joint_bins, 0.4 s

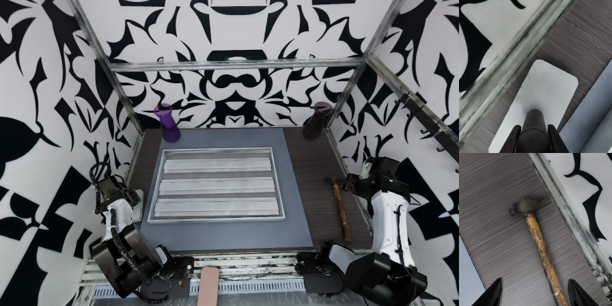R joints -30 62 58 -57 -1 0, 235 -435 185, 44 -25 -87, -49 -87 0, 59. L joints 38 74 42 -25 -1 1, 248 496 82, 41 31 -86, 60 -80 0, 24. Camera -101 72 880, 60 -2 -80, -3 -100 0

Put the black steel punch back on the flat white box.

128 128 128 128 128 128 166 128 115 135 115 128 129 148
